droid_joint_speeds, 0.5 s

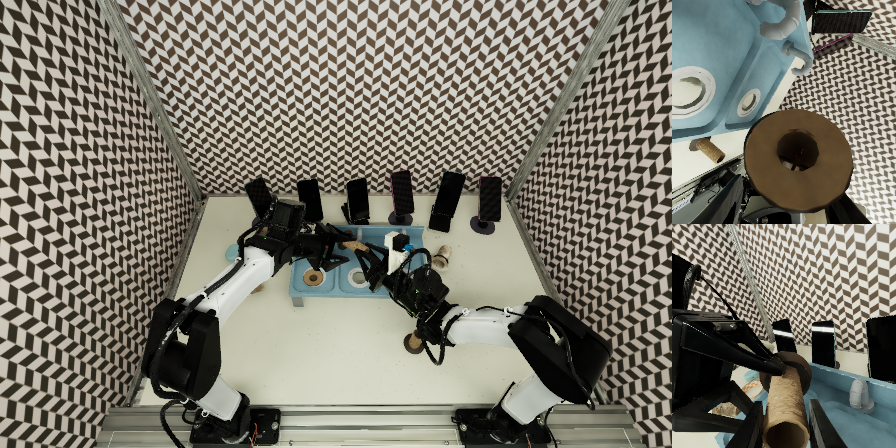R joints 42 93 36 62 1 16, 340 4 225, 75 66 7, 65 -71 -28, 28. L joints -21 91 68 -17 46 -82, 350 44 221, 23 -86 -45, 50 -29 82, 54. Camera -117 67 892, 63 1 -78, 0 -100 -1

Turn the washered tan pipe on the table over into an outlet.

[0.00, 0.00, 0.00, 0.00, 0.00, 0.00, 0.90, -0.04, 0.05, 0.00, 0.07, -0.03, -0.04, 0.43]
